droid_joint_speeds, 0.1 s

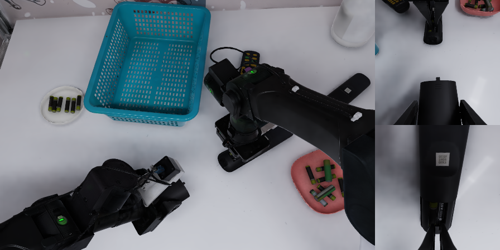R joints 35 116 85 -59 1 88, 310 -95 44, 0 0 -100, -82 -58 0, 5. L joints -48 69 25 2 6 4, 199 52 78, 41 -62 -67, -83 -56 1, 50. Camera 10 -15 724, 47 4 -88, 3 -100 -3

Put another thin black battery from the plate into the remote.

[-0.55, -0.68, -0.74, 0.07, 0.01, -1.62, 0.95, 0.00, 0.00, 0.00, 0.00, 0.00, 0.00, 0.45]
